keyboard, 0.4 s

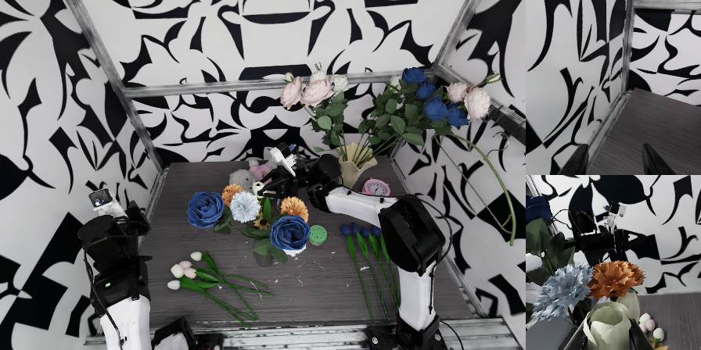R -24 493 391, -93 -10 -36, -38 33 86, 25. L -381 498 340, -45 23 87, 89 0 46, 41. Camera 824, -2 74 67, 100 3 0

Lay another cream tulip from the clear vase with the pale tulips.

R> d1 r44 w11 k1 j1 x2 L> x1
